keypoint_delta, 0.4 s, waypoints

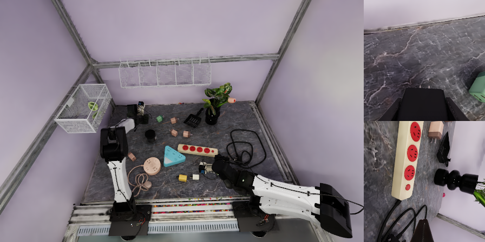R 164 750 345, -13 51 85, -8 -86 50, 0. L -297 821 693, 12 69 72, 99 0 -17, 48. Camera 876, -3 78 62, 100 3 0

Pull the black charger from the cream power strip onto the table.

R499501499500502499499502499 L489527501463472528550472514
